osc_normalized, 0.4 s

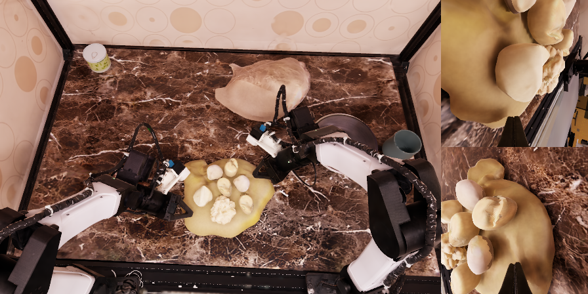R 293 -99 55, -6 65 -76, 66 -54 -51, 2. L 188 89 51, -12 -74 -66, -35 -59 73, 2. Camera -2 8 866, 42 -1 -91, -1 -100 0

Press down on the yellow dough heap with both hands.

[-0.032, -0.042, -0.099, -0.064, 0.042, -0.006, 0.98, -0.026, 0.046, -0.098, 0.092, 0.036, 0.017, 0.94]
